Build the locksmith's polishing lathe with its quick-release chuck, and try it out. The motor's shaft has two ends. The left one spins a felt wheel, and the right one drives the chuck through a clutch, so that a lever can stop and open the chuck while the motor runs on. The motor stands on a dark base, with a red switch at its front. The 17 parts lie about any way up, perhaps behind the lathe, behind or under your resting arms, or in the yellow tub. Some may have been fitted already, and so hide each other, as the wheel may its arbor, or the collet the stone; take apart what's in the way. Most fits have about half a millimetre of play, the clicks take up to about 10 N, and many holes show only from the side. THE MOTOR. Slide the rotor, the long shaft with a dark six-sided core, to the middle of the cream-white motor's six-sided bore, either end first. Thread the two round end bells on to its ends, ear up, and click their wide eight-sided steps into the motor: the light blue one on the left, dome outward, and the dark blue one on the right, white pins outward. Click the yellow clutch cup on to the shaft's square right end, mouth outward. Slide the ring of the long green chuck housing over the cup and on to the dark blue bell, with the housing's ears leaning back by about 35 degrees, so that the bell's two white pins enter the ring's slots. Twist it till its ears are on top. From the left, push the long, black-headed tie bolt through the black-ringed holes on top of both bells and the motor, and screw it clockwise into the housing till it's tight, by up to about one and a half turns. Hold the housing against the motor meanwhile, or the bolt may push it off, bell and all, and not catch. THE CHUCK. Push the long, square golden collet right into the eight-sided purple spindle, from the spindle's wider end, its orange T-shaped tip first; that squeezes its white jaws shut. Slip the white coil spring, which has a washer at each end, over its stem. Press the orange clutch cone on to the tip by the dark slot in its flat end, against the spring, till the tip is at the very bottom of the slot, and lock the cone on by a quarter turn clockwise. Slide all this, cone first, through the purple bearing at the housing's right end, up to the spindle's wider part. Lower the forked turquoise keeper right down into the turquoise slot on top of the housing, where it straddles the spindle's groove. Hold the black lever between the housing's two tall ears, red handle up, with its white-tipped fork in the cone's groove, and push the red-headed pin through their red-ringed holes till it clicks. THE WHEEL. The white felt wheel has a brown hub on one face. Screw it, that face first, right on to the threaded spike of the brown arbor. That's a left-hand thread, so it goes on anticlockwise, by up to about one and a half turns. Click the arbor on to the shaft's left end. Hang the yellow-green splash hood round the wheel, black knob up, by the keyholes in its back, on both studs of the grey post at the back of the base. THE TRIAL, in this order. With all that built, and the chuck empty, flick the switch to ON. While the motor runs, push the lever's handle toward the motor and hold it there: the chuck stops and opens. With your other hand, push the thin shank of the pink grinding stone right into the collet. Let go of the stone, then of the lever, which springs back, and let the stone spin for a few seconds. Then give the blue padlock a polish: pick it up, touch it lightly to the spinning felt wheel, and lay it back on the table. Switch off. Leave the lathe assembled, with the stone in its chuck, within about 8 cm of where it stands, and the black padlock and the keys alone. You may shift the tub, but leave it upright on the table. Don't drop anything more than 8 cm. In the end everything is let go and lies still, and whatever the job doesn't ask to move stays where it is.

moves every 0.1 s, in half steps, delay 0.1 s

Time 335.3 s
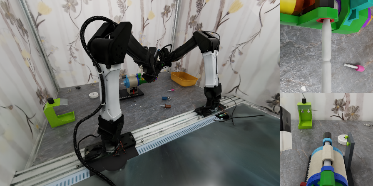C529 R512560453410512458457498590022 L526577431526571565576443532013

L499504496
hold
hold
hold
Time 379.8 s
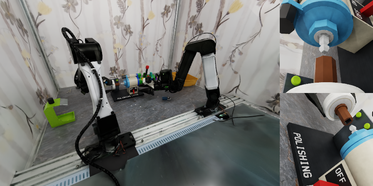C529 R499587423403520515500440580033 L455587431571525566519584449063

hold
L498496504512498505490
L499492508526500512490
L502492509534500516490
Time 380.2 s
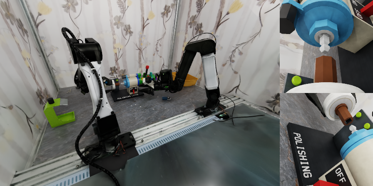C529 R499587423403520515500440580033 L455586431570524567517586452063

L504492505535500517490
L504492505536498515490
L504494505536498515490
L507494505536498515490
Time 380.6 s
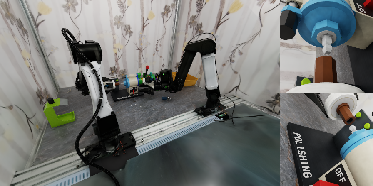C529 R499587423403520515500440580033 L455585432569517571510594467063

L507492505537498516490
L508494504533498514490
L507498502527498511490
L506500501519496507490
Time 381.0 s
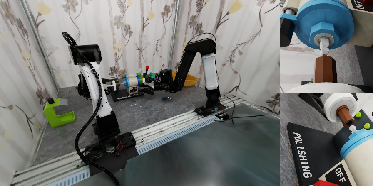C529 R499587423403520515500440580033 L456586432568511572504598481063

L506498501512496505490
L503496500508496504490
L501498502504496502490
hold
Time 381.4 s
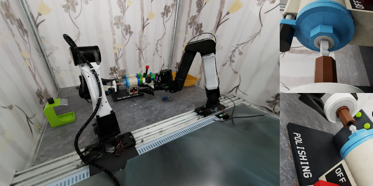C529 R499587423403520515500440580033 L457585432569508572502599487063

L500504500
L500506500
L498506501
L497504505
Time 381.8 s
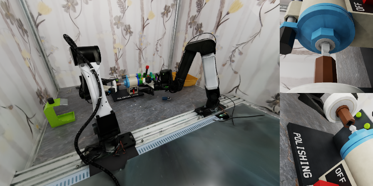C529 R499587423403520515500440580033 L457585432569508572502599487063

L497502505
L495502504
L497502503
hold
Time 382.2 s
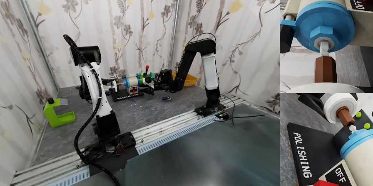C529 R499587423403520515500440580033 L457585432567508573502599487063

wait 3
L501500502
L503498503501500502490
L505498503
L507498505
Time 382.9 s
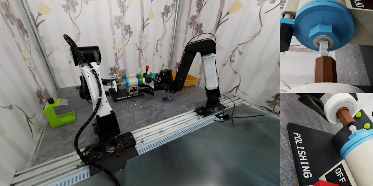C529 R499587423403520515500440580033 L457585433567509574502599486063

L509498505
L511498507
L511498507
L511498507
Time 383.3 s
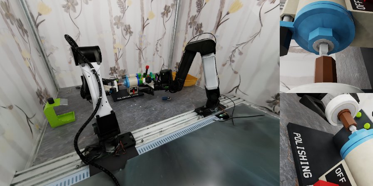C529 R499587423403520515500440580033 L459585434567508574502599487063

L512500505
L514500507
L515500508
L511500507
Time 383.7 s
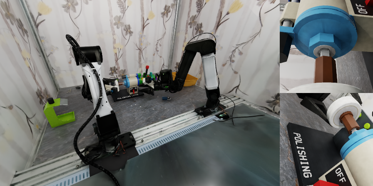C529 R499587423403520515500440580033 L461585434568509573501599487063

L509502505
L512502505
L512502505
L512502505
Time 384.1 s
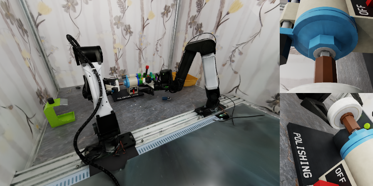C529 R499587423403520515500440580033 L461585434567508574502599487063

L512502505
L512502505
L512502505
L512502505
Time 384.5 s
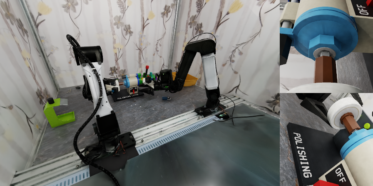C529 R499587423403520515500440580033 L461585435567508574502599487063

L500500500
L500500500
L495500497
L495500497
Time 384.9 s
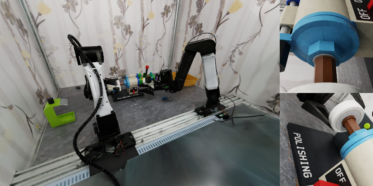C529 R499587423403520515500440580033 L463585435567509574501599487063

L512500493499508498490
L526498491500514497490
L531498490500516497490
L529498488500514497490
L529498488500514497490
L518498490499510498490
L510500494500508500490
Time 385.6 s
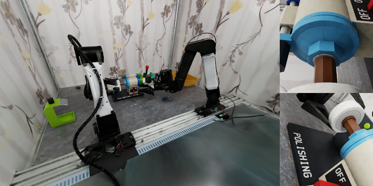C529 R499587423403520515500440580033 L463585435567508574502599487063

L503500495500504500490
L499500496
L493500498500500500490
L493500498
L487500497500498500490
L480500498500496500490
L479500499
L482500500
L484500500
L484500500
L484500500
L484500500
L484500500
L486500499
L487500500
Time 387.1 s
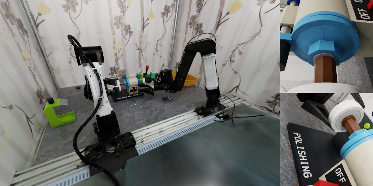C529 R499587423403520515500440580033 L462585435567508573502599487063

L490500501
L490500501
L503500497500502500490
L516500494499508498490
L516500494499508498490
L515500496499508498490
L505500496500502500490
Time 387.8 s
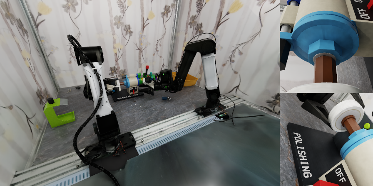C529 R499587423403520515500440580033 L462585435568508573502599487063

L496500498500498500490
L496500498500498500514
L497500497500500500513
L499500498500500500512
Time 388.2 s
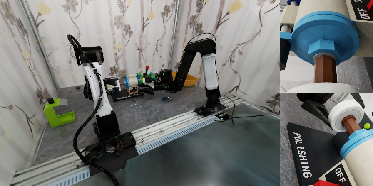C529 R499587423403520515500440580033 L461585435566508574502599487075

L510500499
L521498501
L521498501501506502500
L518498500
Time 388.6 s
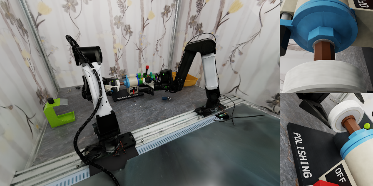C529 R499587423403520515500440580033 L459585435566508575503599486075

L516498500
L489494478502500499500
L463490455
L448486434502496496500
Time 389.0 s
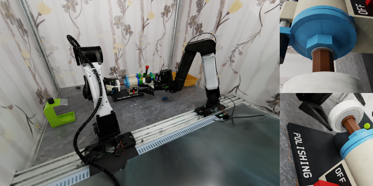C529 R499587423403520515500440580033 L460586434566509574503599486075

L457478442
L473466449505494488500
L482458453506486479500
L484458453498480470500
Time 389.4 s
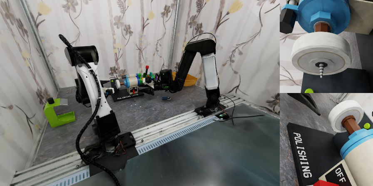C529 R499587423403520515500440580033 L452585426561506579511598484075

L477458460495474465500
L474460469491472464462
L475460474488472463462
L472458476488470463479
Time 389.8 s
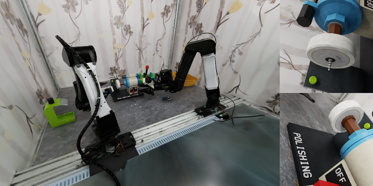C529 R499587423403520515500440580033 L449584420551502586531593479038

L468458474488466463500
L466466471488462463500
L464470470489460465500
L464472470493460467500
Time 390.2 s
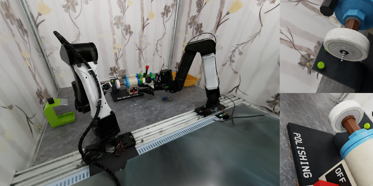C529 R499587423403520515500440580033 L446580415537502593551583478038

L464474473495462473500
L467476476498466476500
L469474479502470483500
L473478481503474487500
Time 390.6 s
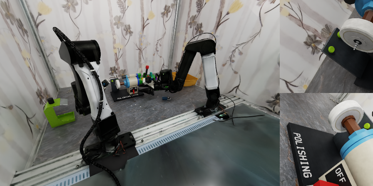C529 R499587423403520515500440580033 L442579412522503598564575483038

L476482481504476489500
L477480482505478491500
L479478481506478492500
L482472484507480496500
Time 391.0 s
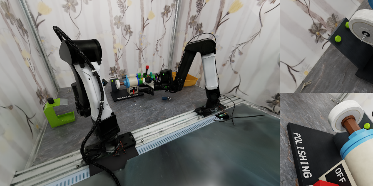C529 R499587423403520515500440580033 L440580409512504599571569488038

L484470487508486501500
L488472492508490504500
L491478495508494504500
L493480495505494503500
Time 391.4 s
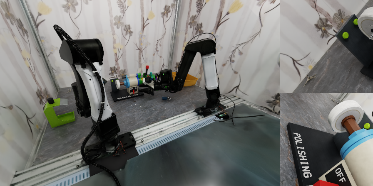C529 R499587423403520515500440580033 L439578409508503600572568492038

L495480494507496505500
L496482495507496505500
L497488497
L499492498
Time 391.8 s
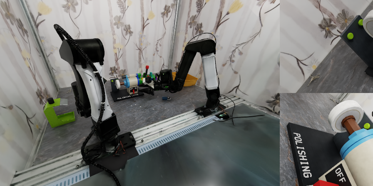C529 R499587423403520515500440580033 L438577408506502600572569494038

L499494498
L500494500
L500494500
L502496499
L502496499
L500494500
L500494500
L500494500
L500494500
L500494500
L500494500
L500494500
L500494500
L500494500
L500494500
L500494500
L500494500
L490490488502486493500
L480486475501474486500
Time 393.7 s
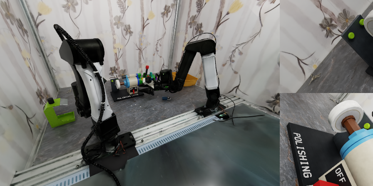C529 R499587423403520515500440580033 L438577408505502600573568495038

L472484466498464478500
L465482464495460473500
L463504465486458462500
L462542467472458445500
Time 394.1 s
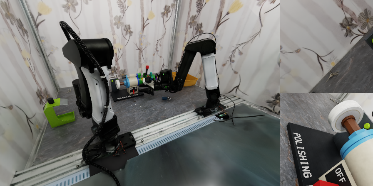C529 R499587423403520515500440580033 L435565402488491599572568515038

L458572465465456436500
L456590463461454431500
L454606460460452430500
L454610458462450430500
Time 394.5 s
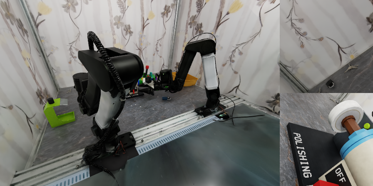C529 R499587423403520515500440580033 L429560396467494594576557531038

L456608453468450433500
L456600451474448438500
L456592448479448444500
L458586447484448446500
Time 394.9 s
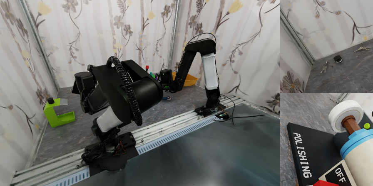C529 R499587423403520515500440580033 L423563390446502584577542548038

L458582444488448448500
L460578442492448450500
L461574441494450453500
L464568441497452453500
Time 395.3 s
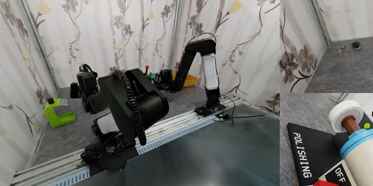C529 R499587423403520515500440580033 L416566383429508570569527567038

L464564441497452453500
L466560440495452450500
L467556442490454448500
L470554442489456446500
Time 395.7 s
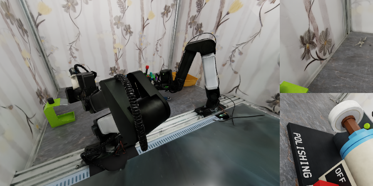C529 R499587423403520515500440580033 L411568376418514556557513581038

L475562442484460446500
L482570444481464446500
L489574449479470450500
L498572454478474455500
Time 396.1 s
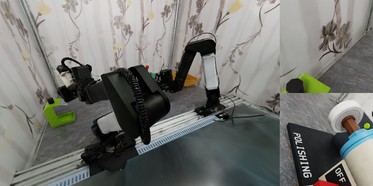C529 R499587423403520515500440580033 L405568370412527540542500591038

L504568458479478460500
L504558461481482464500
L504554461480482467500
L504552461480484467500
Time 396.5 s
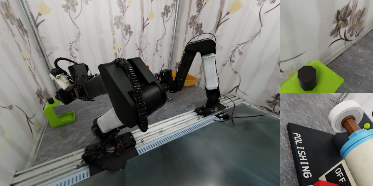C529 R499587423403520515500440580033 L403571367413536532533496594038

L509550464480486467500
L513546468480490473500
L517544473480494475500
L519542476479496478500
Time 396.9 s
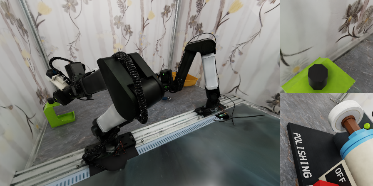C529 R499587423403520515500440580033 L401573366413541529529494596038

L519540476479496478500
L518538477479496481500
L518538477479498481500
L518538477479498481500
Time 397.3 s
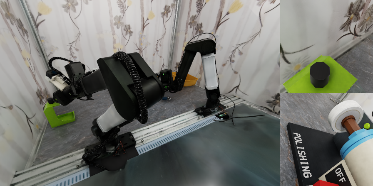C529 R499587423403520515500440580033 L401573365413542527527494596038

L517542480480498483500
L517540483483500483500
L516538484484500484500
L513532487487500487500
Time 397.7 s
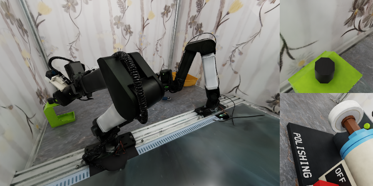C529 R499587423403520515500440580033 L402575363415546524526497596038

L511524491492502491500
L508514494495500494500
L505508496
L503504500
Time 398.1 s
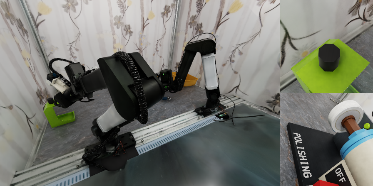C529 R499587423403520515500440580033 L404578362417551522526500597038

hold
hold
hold
L478494508
L456490516
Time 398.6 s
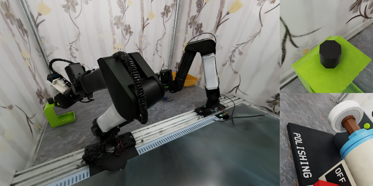C529 R499587423403520515500440580033 L404578362417551522526500597038

L441484523501502504500
L441478529502506506500
L451478528504508507500
L456476526506506510500
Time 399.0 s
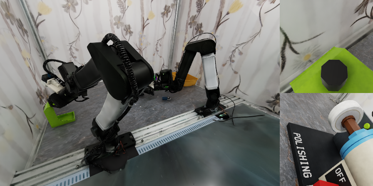C529 R499587423403520515500440580033 L396579363418554520525502597038

L464488522506506508500
L471498519505506506500
L474498516505504506500
L477492516505504506500
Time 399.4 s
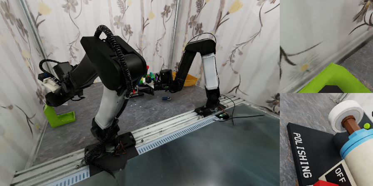C529 R499587423403520515500440580033 L392579365418553521526502597038

L477492514505504506500
L476494512504504507500
L478496511502504506500
L483496511504504505500
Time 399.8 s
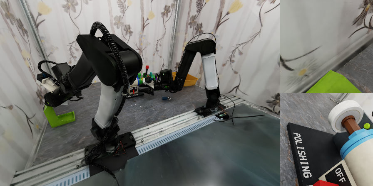C529 R499587423403520515500440580033 L389579366417551522526501597038

L489496509
L494496508
L494496508
L494496508
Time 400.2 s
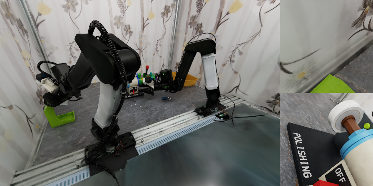C529 R499587423403520515500440580033 L389579366417551522526501597038

L494496508
L494496505
L495496504
L497496503
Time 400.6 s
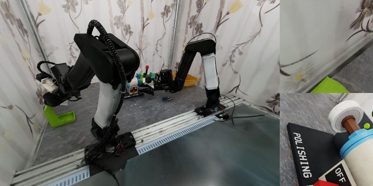C529 R499587423403520515500440580033 L388579367417550523527500596038

hold
hold
hold
L500500500498500501462
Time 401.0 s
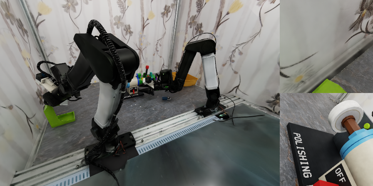C529 R499587423403520515500440580033 L388579367417550524527500596038

L500500500498500501462
L500500500500500500480
L500500500500498500479
L500500500500498500479
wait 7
